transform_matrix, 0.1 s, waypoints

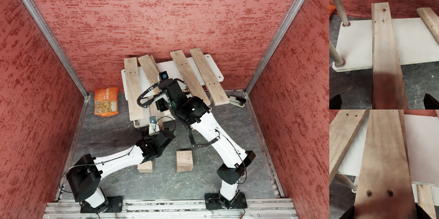R 381 -19 395, 76 28 -58, 35 -93 2, 65. L 333 32 174, 86 3 -52, 7 -100 6, 92. Camera -99 -18 1005, 56 0 -83, -3 -100 -2
right matrix: 0.540 0.354 0.763 0.381 0.221 -0.935 0.277 -0.019 0.812 0.019 -0.583 0.395; gripper: 0.065
left matrix: 0.513 0.074 0.855 0.333 0.086 -0.996 0.034 0.032 0.854 0.056 -0.517 0.174; gripper: 0.092

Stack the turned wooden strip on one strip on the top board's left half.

right matrix: 0.505 0.309 0.806 0.393 0.169 -0.951 0.259 -0.022 0.847 0.006 -0.532 0.402; gripper: 0.047
left matrix: 0.531 0.130 0.837 0.343 0.063 -0.992 0.114 0.035 0.845 -0.007 -0.535 0.158; gripper: 0.093
